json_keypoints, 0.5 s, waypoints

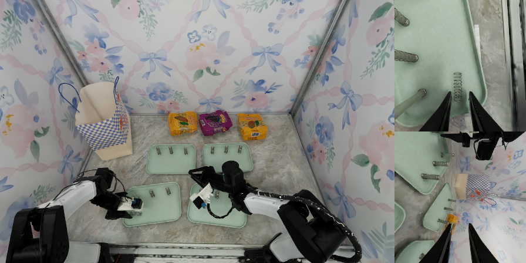R 283 -25 152, 44 86 -25, 7 25 97, 30. L 182 243 32, -8 -42 -90, -99 12 3, 31. Camera -103 -56 878, 64 1 -76, -3 -100 -3
{"right": {"points": [230.5, -128.8, 182.1, 281.6, -31.5, 127.8, 285.0, -19.2, 176.3]}, "left": {"points": [191.6, 293.2, 140.6, 156.6, 246.0, 32.9, 207.1, 240.0, 31.1]}}

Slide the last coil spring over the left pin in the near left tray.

{"right": {"points": [230.5, -128.8, 182.0, 281.6, -31.6, 127.3, 285.0, -19.0, 176.5]}, "left": {"points": [193.8, 294.1, 130.3, 161.0, 247.0, 21.9, 211.2, 241.1, 21.0]}}
